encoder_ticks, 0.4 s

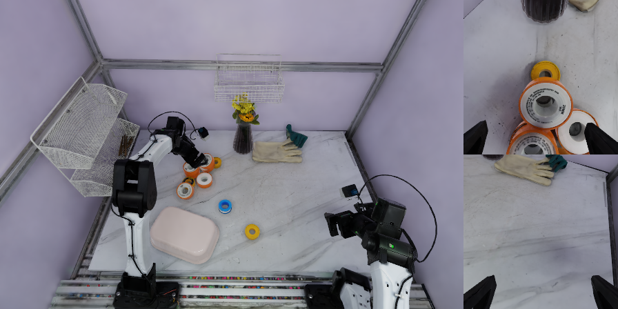R joints -22 32 37 -49 -20 -30, 211 -319 187, 75 8 -66, 24 -96 15, 95. L joints -5 125 103 -42 25 40, 512 184 105, 35 -46 -81, -79 -62 1, 95. Camera -139 36 880, 65 0 -76, 1 -100 0
1803,2414,2470,1496,1815,1707,95,1986,3468,3225,1571,2328,2507,95

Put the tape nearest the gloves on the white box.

1692,2500,2538,1413,1735,1692,96,1981,3473,3227,1560,2348,2516,96
